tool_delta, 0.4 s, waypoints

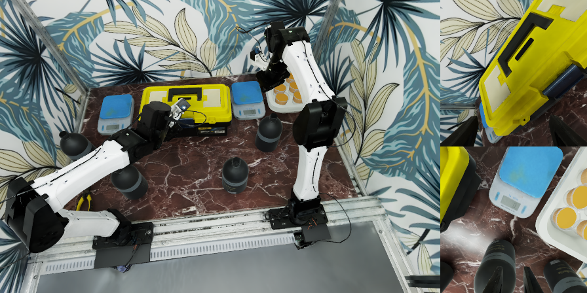R 157 624 619, -11 97 22, 84 -3 54, 20. L -202 623 499, -2 50 87, 62 68 -38, 74. Camera 852, -2 86 51, 100 2 0

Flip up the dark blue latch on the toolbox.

R546372491506506489499 L500556528523507545499
